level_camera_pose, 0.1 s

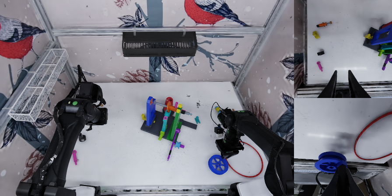R 362 781 305, 3 97 -25, 99 0 12, 17. L -211 627 412, 0 91 42, 100 0 1, 26. Camera 876, 0 76 65, 100 0 0
R591695326503597475599500512017 L447657353500591542600500501026

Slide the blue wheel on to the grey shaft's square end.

R591695325504596473599500512012 L447657353500591542600500501025
